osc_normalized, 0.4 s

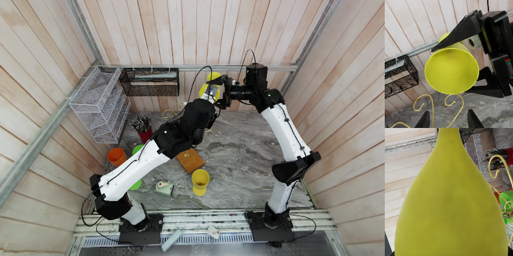R 405 -17 467, 30 93 -21, -27 -13 -95, 80. L 317 14 481, 95 -25 -21, -30 -92 -26, 37. Camera -124 66 882, 63 -1 -78, -2 -100 0

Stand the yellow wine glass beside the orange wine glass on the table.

[-0.112, -0.049, -0.051, 0.025, 0.161, 0.004, -0.52, 0.001, 0.005, 0.010, -0.005, -0.007, 0.003, 0.21]
